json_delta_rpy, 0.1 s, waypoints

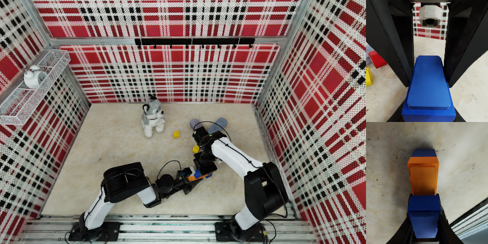R 232 -150 93, -7 17 -98, -90 -44 -1, 31. L 228 -138 46, 45 -88 -14, -89 -46 -1, 42. Camera -119 -73 887, 63 1 -78, 0 -100 -1

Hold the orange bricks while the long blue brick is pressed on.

{"right": {"position": {"x": 1.3, "y": -1.2, "z": -7.1}, "rotation": {"roll": -0.8, "pitch": 0.8, "yaw": -0.5}, "grip": 0.00}, "left": {"position": {"x": 0.2, "y": 0.0, "z": 0.1}, "rotation": {"roll": -0.3, "pitch": 0.3, "yaw": -0.1}, "grip": 0.40}}
